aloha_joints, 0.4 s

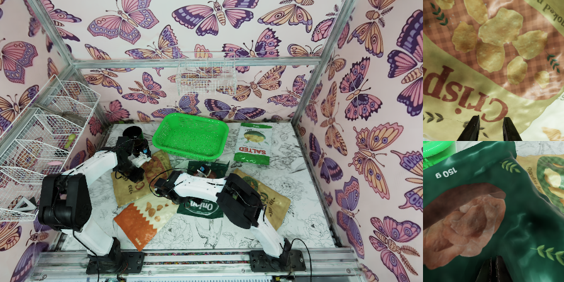R joints 64 125 97 -76 43 107, 266 -24 91, 52 -45 -73, -62 -78 4, 7. L joints -2 98 65 -48 5 30, 333 276 70, 16 -10 -98, -53 -85 0, 22. Camera -124 -62 888, 63 0 -77, -1 -100 -1
[-0.041, 1.719, 1.133, -0.831, 0.083, 0.521, 0.24, 1.113, 2.176, 1.693, -1.329, 0.746, 1.862, 0.07]

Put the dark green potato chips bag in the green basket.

[-0.044, 1.734, 1.157, -0.865, 0.077, 0.533, 0.24, 1.123, 2.144, 1.717, -1.366, 0.738, 1.886, 0.05]
